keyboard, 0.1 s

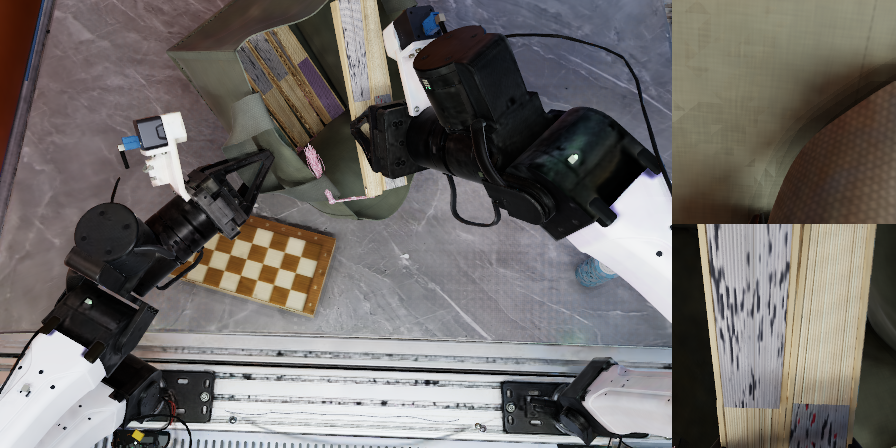R 43 531 288, -50 69 52, 86 33 39, 50. L -92 566 262, 71 2 71, 46 -77 -44, 18. Camera 817, -1 95 31, 100 1 0

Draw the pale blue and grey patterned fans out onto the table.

R> d13 r8 s2 e1 x42 L> f1 w1 x18
